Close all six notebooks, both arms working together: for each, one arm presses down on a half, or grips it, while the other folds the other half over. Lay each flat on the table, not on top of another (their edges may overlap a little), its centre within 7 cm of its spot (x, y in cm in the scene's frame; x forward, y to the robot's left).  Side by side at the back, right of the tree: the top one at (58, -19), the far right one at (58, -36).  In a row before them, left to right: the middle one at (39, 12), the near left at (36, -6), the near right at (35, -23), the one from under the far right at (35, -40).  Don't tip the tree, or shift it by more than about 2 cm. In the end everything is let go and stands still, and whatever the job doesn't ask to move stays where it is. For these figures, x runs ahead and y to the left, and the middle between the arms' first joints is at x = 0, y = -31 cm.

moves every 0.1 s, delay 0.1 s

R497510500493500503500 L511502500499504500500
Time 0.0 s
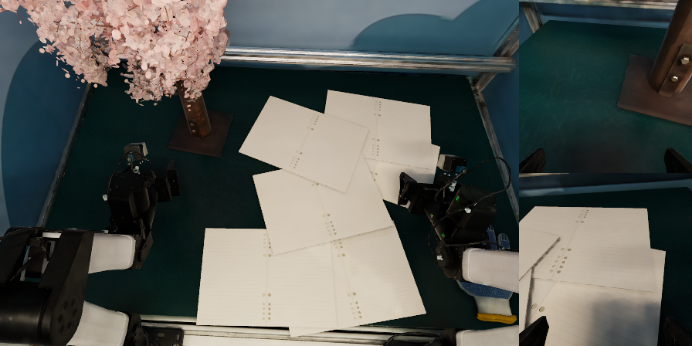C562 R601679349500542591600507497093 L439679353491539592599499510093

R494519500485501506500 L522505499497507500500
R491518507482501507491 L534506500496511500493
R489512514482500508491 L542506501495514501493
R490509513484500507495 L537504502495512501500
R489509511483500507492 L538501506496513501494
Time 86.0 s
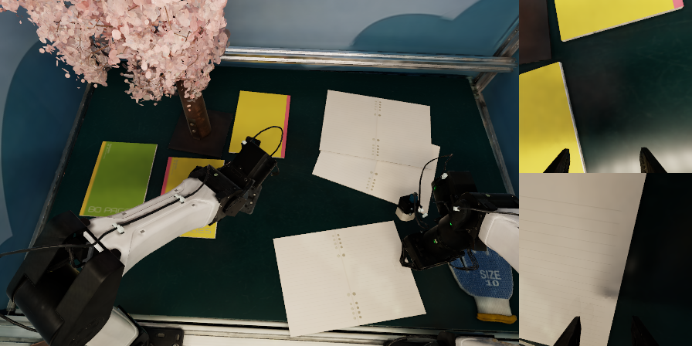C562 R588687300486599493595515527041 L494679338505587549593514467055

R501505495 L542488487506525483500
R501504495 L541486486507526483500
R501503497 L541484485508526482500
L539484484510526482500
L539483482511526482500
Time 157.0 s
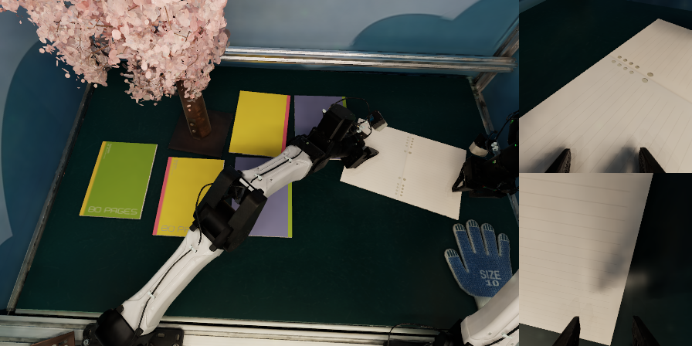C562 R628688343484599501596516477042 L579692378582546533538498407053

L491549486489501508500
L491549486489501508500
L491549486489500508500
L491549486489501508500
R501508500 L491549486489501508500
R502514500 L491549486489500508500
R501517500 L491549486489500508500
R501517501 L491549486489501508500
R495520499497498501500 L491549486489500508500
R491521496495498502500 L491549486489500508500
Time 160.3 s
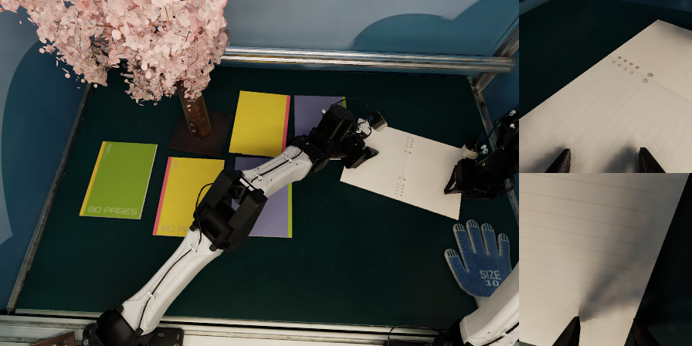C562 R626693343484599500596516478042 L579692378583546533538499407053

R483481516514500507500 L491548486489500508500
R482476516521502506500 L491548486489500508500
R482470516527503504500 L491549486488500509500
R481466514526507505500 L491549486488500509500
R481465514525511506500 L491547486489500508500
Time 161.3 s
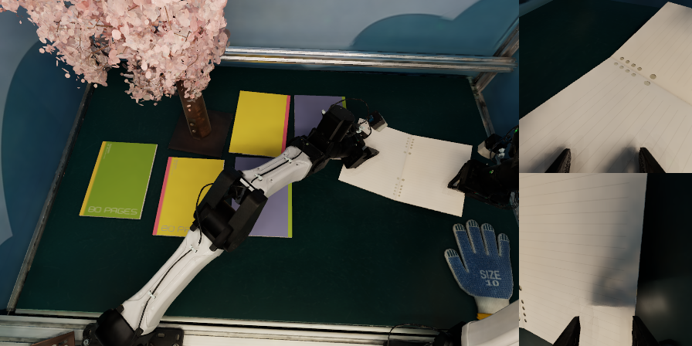C562 R623683343488596527590521462042 L579692379583545533538499407053

R469456521511498506500 L490546486488500509500
R469458521511498498495 L491546486488500509500
R470462522510500492495 L490546486488500509500
R466464525510500488494 L490546486488500509500
R476465523510503483500 L491546486488500509500
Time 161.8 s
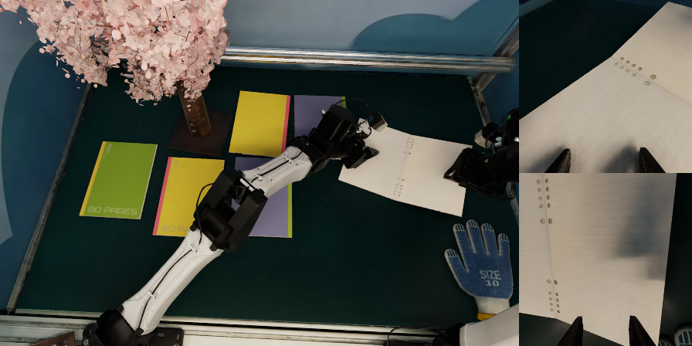C562 R612674346491595529592519465036 L579692379583545533537499407053

R485464522510505480494 L490546486488500509500
R487464521510505479500 L490546486488500509500
R486465522510505479494 L490546486488500509500
R485468520509504479500 L490546486488500509500
R484472517508504479493 L490546486488500509500
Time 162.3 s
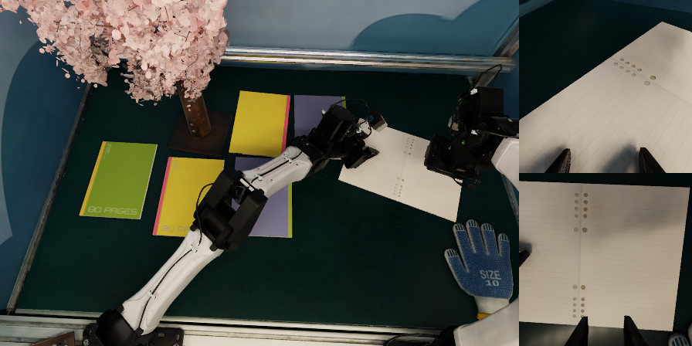C562 R603668352513594532594498467028 L579692379583545533537499407053

R483477516506504479495 L490546486488500509500
R481485516504504479492 L490546486488500509500
R479491517503504479494 L490546486488500509500
R480494515502503481493 L490546486488500509500
R481494514503502482500 L490546486488500509500
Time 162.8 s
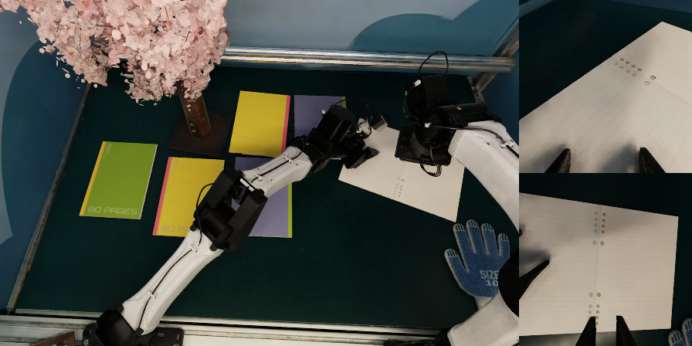C562 R592666357534588533592476470016 L579692379583545533537499407053

R486492513503502487500 L490546486488500509500
R490492511504502490500 L490546486488500509500
R496490509504502494500 L491540489490500507500
R499490507504502497500 L491533492491500506500
R500490507505502498486 L492525495493499505500
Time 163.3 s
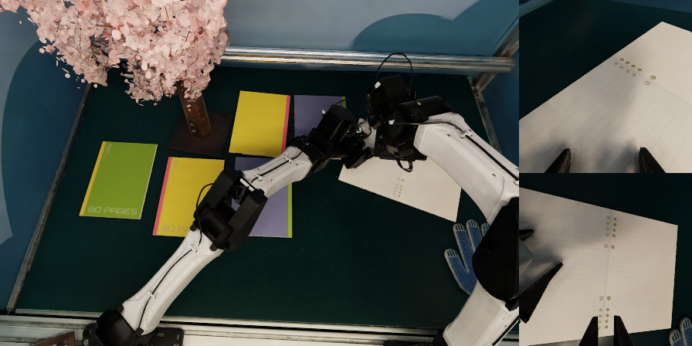C562 R587667359542585533590466472014 L579692379583545533537499407053

R499490507505502498486 L492519497494499503500
R499491507505502498500 L493514500496499503500
R500491507505502498500 L493511501496499502500
R500492507504502499500 L494507501497499501500
R499494505503501499500 L495505502
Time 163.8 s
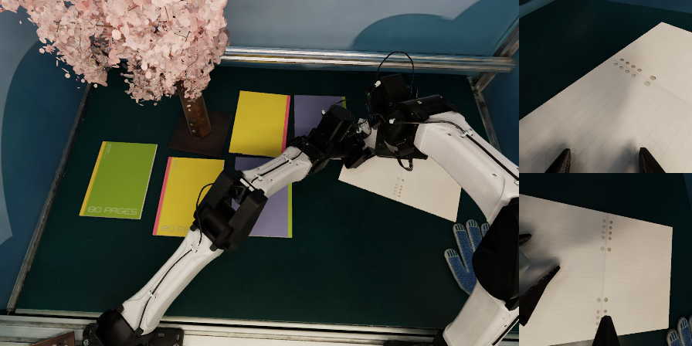C562 R588666360544583534589466470000 L579692379583545533537499407053

R499497503 L496503502498499501500
L497501502498499500500
L497498503
L497496504499499499500
L497496504
L497496504
L497496504
L497496504
L497496504
L497496504
L497496504
L497496504
R502505497495498502514 L496511498496500502500
R504508495491496504507 L495524492493500505500
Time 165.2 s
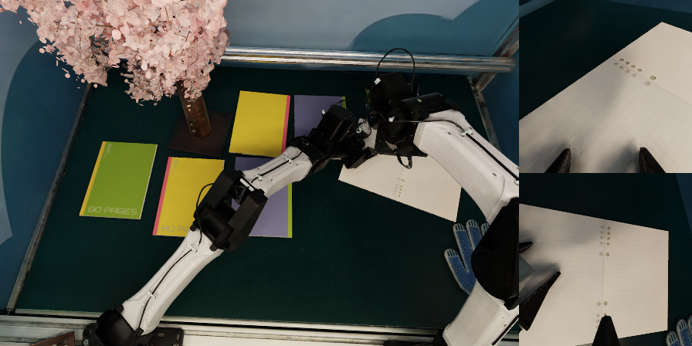C562 R588665361545582535588465468003 L579692379583545533537499407053

R506512492487494506505 L494538486490500508500
R506511492487495506500 L493541486489500508500
R517514492484495509509 L491543487489500508500
R526517493480495513509 L490547486488500509500
R522515493483496512505 L490546486488500509500
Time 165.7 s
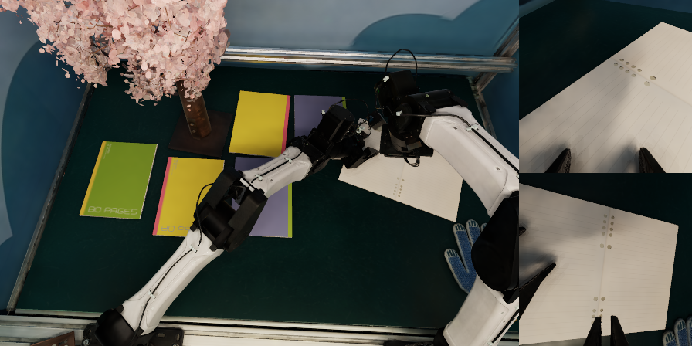C562 R591668360539588527591467476012 L579692379583545533537499407053

R525516491484496514510 L490546486488500509500
R524518489484495516510 L490546486488500509500
R519515491486495516506 L490546486488500509500
R525517492487497518511 L490546486488500509500
R526518489487497520511 L490546486488500509500
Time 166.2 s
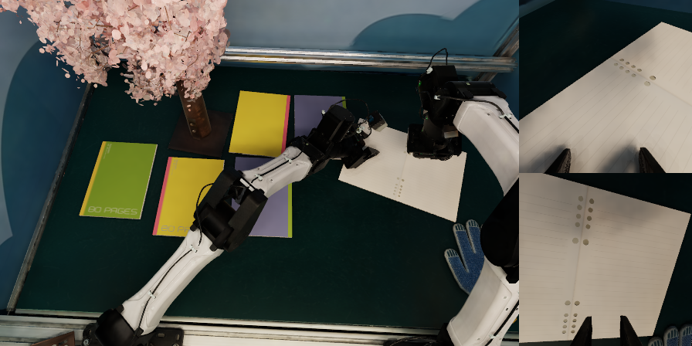C562 R606675359523597511596479480029 L579692379583545533537499407053

R518514490490496518506 L490546486488500509500
R520515489492496519506 L490546486488500509500
R520516489493496522505 L490546486488500509500
R515513491494497520500 L490546486488500509500
R518514491496498519500 L490546486488500509500
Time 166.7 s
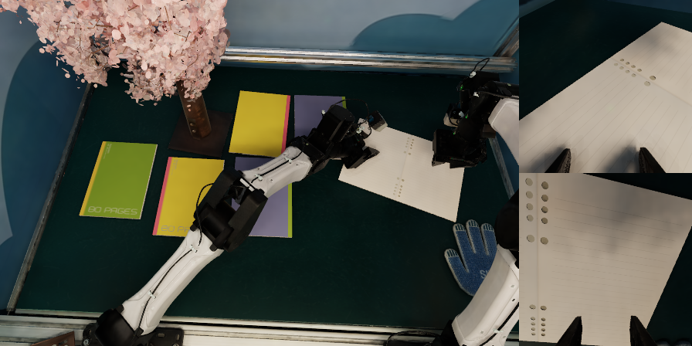C562 R619681357504600503598497480039 L579692379583545533537499407053

R515513489497498518500 L490546486488500509500
R513511490498498518500 L490546486488500509500
R511510492499499516500 L490546486488500509500
R508508493499500512500 L490546486488500509500
R504505494499500509500 L490546486488500509500
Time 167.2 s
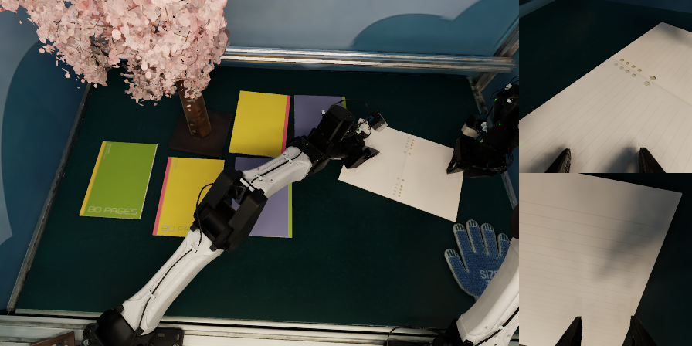C562 R627686354491600501597509478039 L579692379583544533537499407053

R501502495499501508500 L490546486488500509500
R501502496499501507500 L490546486488500509500
R503502495499502506500 L490546486488500509500
R503503493499502506500 L490546486488500509500
R503503493499502506500 L490546486488500509500
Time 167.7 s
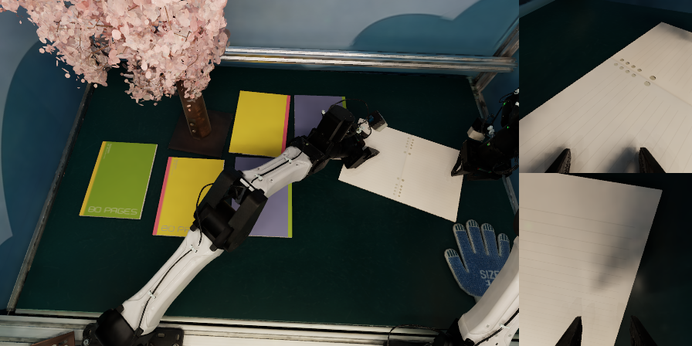C562 R631688353489599501596511475039 L579692379583544533537499407053

R502503494499502506500 L490546486488500509500
R499503495499501505500 L490546486488500509500
R497503496499500505500 L490546486488500509500
R495502496499500505500 L490546486488500509500
R495502496499500505500 L490546486488500509500
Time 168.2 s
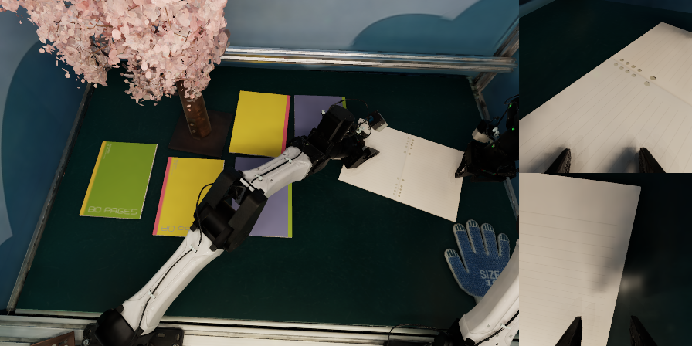C562 R632688353489599502596511474039 L579692379583544533537499407053

R495502496499500505500 L490546486488500509500
R495502496499500505500 L490546486488500509500
R496502496499500505500 L490546486488500509500
R497501496499500504500 L490546486488500509500
R497501496499500503500 L490546486488500509500
R498500497 L490546486488500509500
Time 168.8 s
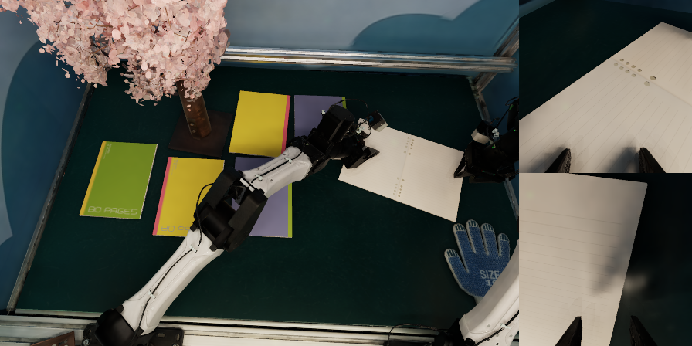C562 R632689352485599502595515473039 L579692379583544533537499407053

R498500498 L490546486488500509500
R499500498 L490546486488500509500
L490546486488500509500
L490546486488500509500
L490546486488500509500
R500506498499499500500 L490546486488500509500
R501513497499498499500 L490546486488500509500
R501516498 L490546486488500509500
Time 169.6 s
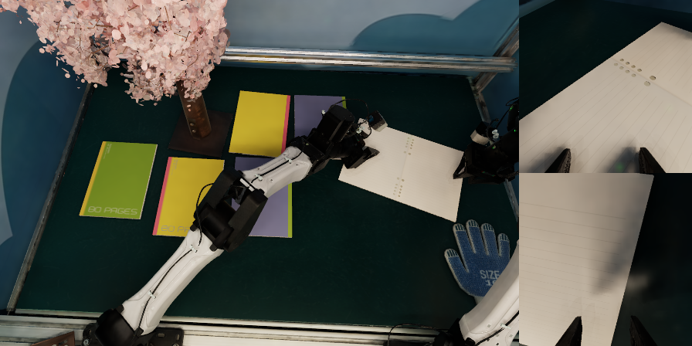C562 R631689352483599501595516474039 L579692379583544533537499407053

R502517500 L490546486488500509500
R497520500499498500500 L490546486488500509500
R493523499497498500500 L490546486488500509500
R492522498496498501500 L490546486488500509500
R487521498496498502500 L490546486488500509500
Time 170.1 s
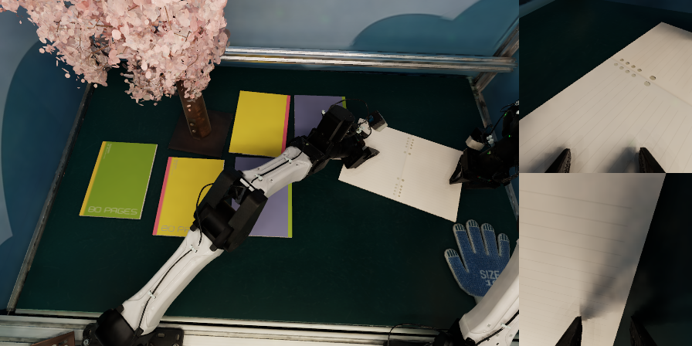C562 R630693350483598499595516475039 L579692379583544533537499407053

R482520500496498503500 L490546486488500509500
R481520501497498504500 L490546486488500509500
R478520502497498505500 L490546486488500509500
R475520503498498506500 L490546486488500509500
R472520504498497506500 L490546486488500509500
R473520503498498507500 L490546486488500509500
R475517503498498507500 L490546486488500509500
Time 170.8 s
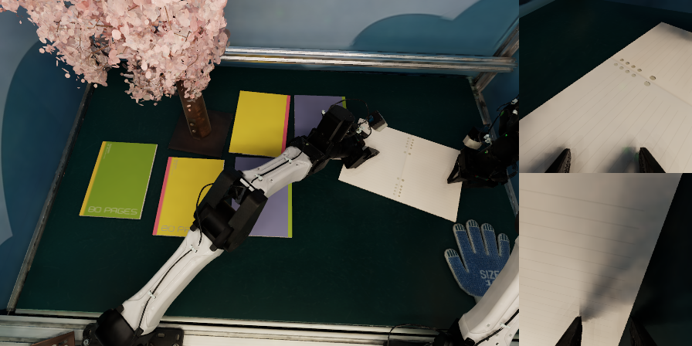C562 R628693351483599499596516476039 L579692379583544533537499407053

R477515503499499507500 L490546486488500509500
R477512505500499507500 L490546486488500509500
R477512505500499507500 L490546486488500509500
R477512505500499507500 L490546486488500509500
R477512505500498507500 L490546486488500509500
R477512505500498507500 L490546486488500509500
R477512505500498507500 L490546486488500509500
R477512505500499507500 L490546486488500509500
R477512505500499507500 L490546486488500509500
R477512505500498507500 L490546486488500509500
R478501510503498507500 L490546486488500509500
R478490515506499508500 L490546486488500509500
R479485519511499507500 L490546486488500509500
R480481523517500505500 L490546486488500509500
R479475523524502504500 L490546486488500509500
R478469523529503503500 L490546486488500509500
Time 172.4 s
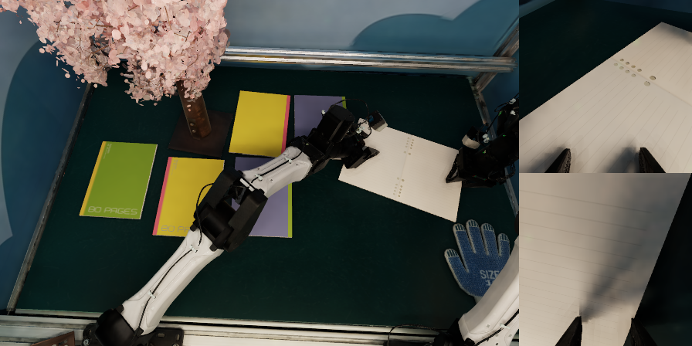C562 R628693351485599503596515476039 L579692379583544533537499407053

R477465520528507505500 L490546486488500509500
R475463517526510507500 L490546486488500509500
R473464514519513509500 L490546486488500509500
R472466510512514511500 L490546486488500509500
R471464510508511513500 L490546486488500509500
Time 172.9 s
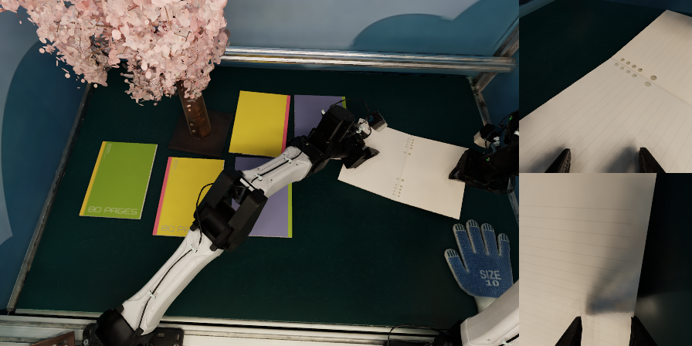C562 R627685351491596525592517465039 L579692379583544533537499407053

R469462509506508514500 L490546486488500509500
R466458515508502511500 L490546486488500509500
R462453521511497508500 L490546486488500509500
R461455519512497500500 L490546486488500509500
R461459516511499493500 L490546486488500509500
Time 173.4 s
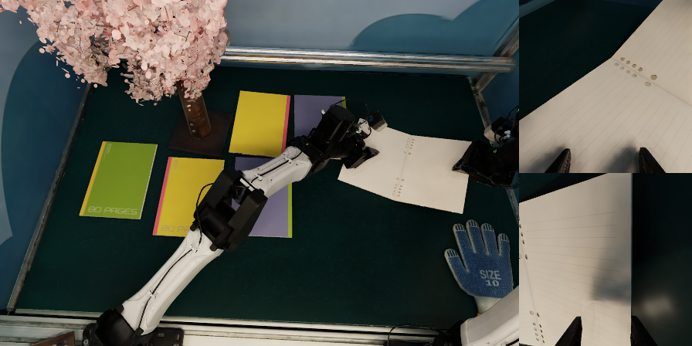C562 R625677352492596528588519458039 L579692379583544533537499407053

R457462514511500489495 L490546486488500509500
R456469511509500487495 L490546486488500509500
R460477506507501486493 L490546486488500509500
R471479505506503483500 L490546486488500509500
R482476505507505480493 L490546486488500509500
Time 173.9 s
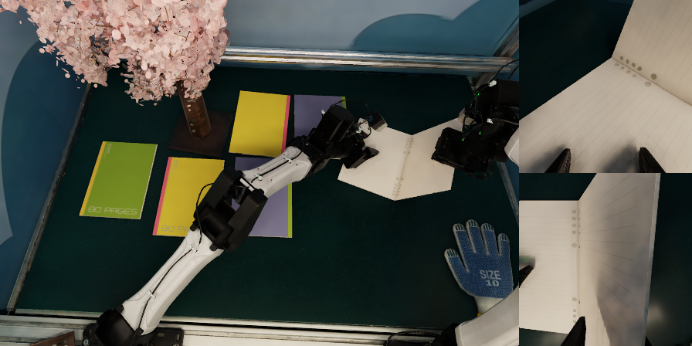C562 R606670355504595531593508465032 L579692379583544533537499407053

R485472505508506479495 L490546486488500509500
R484473505508506478493 L490546486488500509500
R482473506508505477495 L490546486488500509500
R481474510508505477493 L490546486488500509500
R481476513508504477495 L490546486488500509500
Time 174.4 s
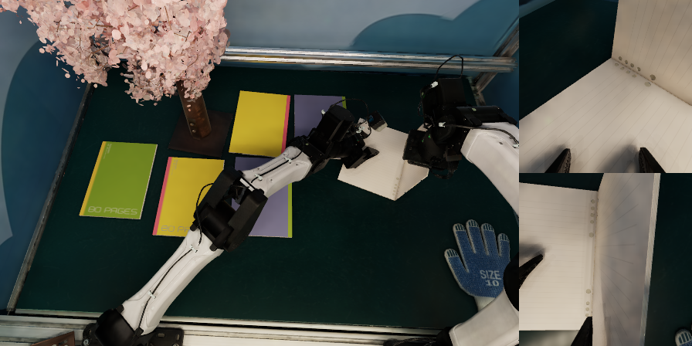C562 R596668354523592530594487467022 L579692379583544533537499407053

R482484515506504479493 L490546486488500509500
R484491513505503481495 L491546486488500509500
R489492511505503485500 L490546486488500509500
R493490511506503489500 L490546486488500509500
R498487511507503493500 L491539489489500508500
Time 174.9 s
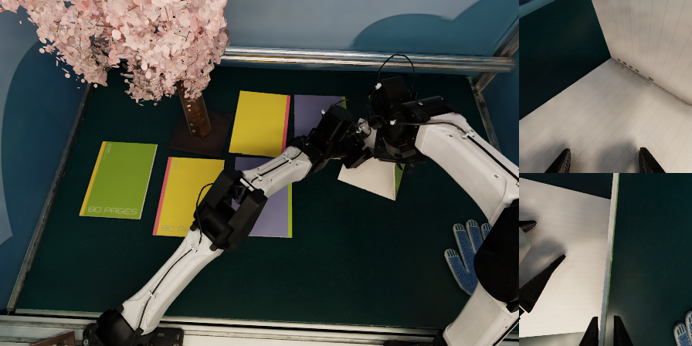C562 R586668357540587530590469471014 L579692379583544533537499407053

R501486511507503495500 L491533491491499506500
R503486510507503496486 L492525495493499505500
R503486510507503497486 L492520497494499504500
R502487510507503497500 L493515499495499503500
R498489509506501499500 L493511501496498503500
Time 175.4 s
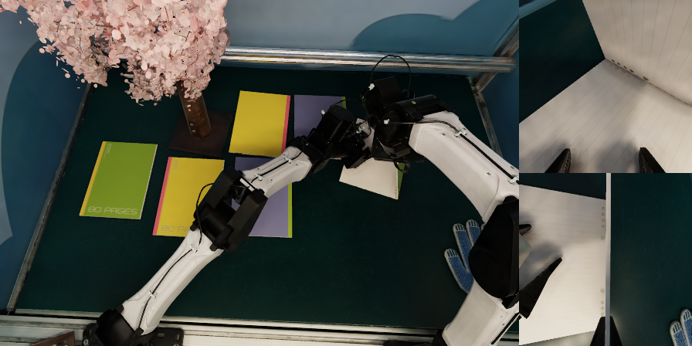C562 R586668358544585530588465469002 L579692379584544533537499407053

R499489509506501499500 L494508502496498502500
R499489509506501499500 L494505502497498501500
R499489509506501499499 L495503503
R499490509506501499499 L495500504499499501500
R500491508506501500499 L496498504
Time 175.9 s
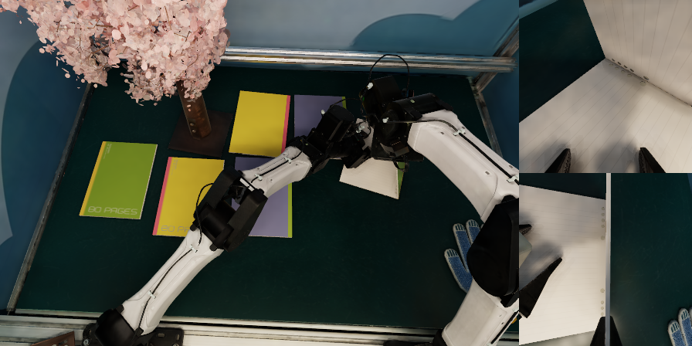C562 R586667358545584530588464469002 L579692379584544533537498407053

R500492508506501500499 L496496505500499501500
R500493508506501500499 L497496504
R500493508506501500499 L497497504
R500493508505501500499 L497497504
R500493507505501500499 L497497504
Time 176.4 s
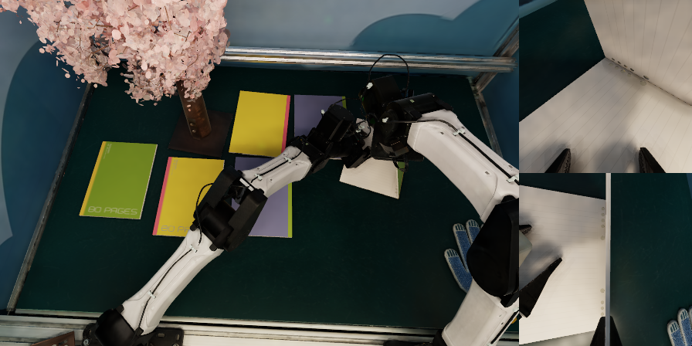C562 R586667358545584530588464469002 L579692379584544533538497407053

R500493507505501500499 L497497504
R500495506505501501499 L498498503
R501495505504501501499 L498498502
R501495504503501500499 L499499501
R501496503503501500499
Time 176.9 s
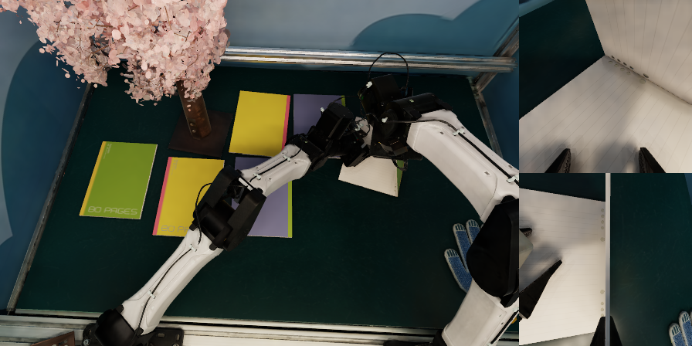C562 R585666359545583532588465469002 L578692380583545533538497408053

R501496502
R502496502
R502497501
R501497501
R501497500
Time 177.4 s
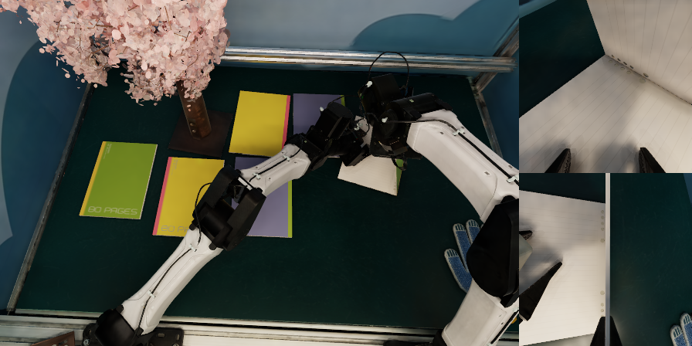C562 R585666360545583533588465468002 L578692380583545533539497408053

R501498499
R501498499
R501498498
R501498498
R501499498
R501499498
R501500498
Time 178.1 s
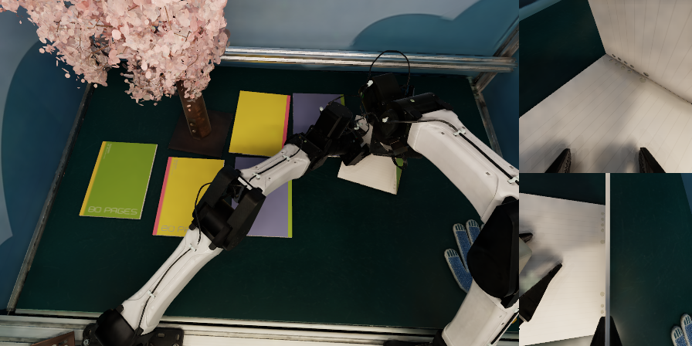C562 R585665360545583534588466467002 L578691380583544534539498408053

R501501498
R501501498
R501501498
R500502498
R501502498 L490490503
R502502498 L480479506
R502502498 L480474505
R501503497 L473463509
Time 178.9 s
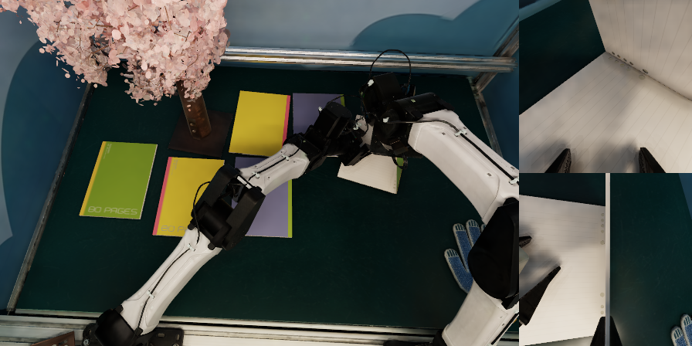C562 R585664361545582536588467466002 L575691380583546532538497408053

R502506496 L471453513
R502509494496499500499 L474450513503499497500
R505507487494498498499 L475445512504502496500
R508505480493497496499 L476439511505505495500
R510505468491497495499 L472433516507505493500
